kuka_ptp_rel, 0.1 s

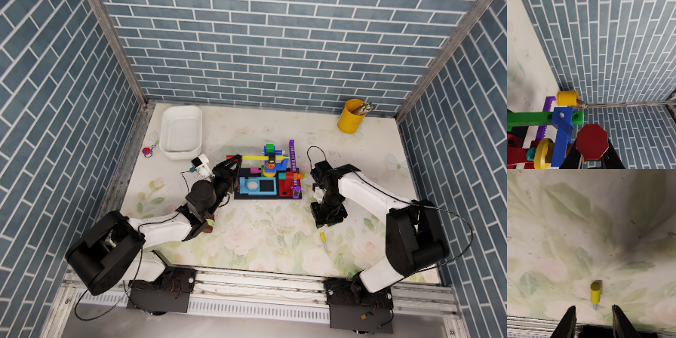R joints 25 95 59 -65 -4 11, 204 -198 56, -21 -2 -98, 22 -97 -2, 33. L joints -38 78 22 57 -14 -88, 330 100 215, 91 -41 1, -2 -3 100, 18. Camera -107 35 911, 51 2 -86, 7 -100 2

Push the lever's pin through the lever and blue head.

R: PTP_REL {A1 -0.08, A2 0.01, A3 0.06, A4 -0.14, A5 -0.04, A6 -0.08}
R: GRIP(33.3)
L: GRIP(3.0)
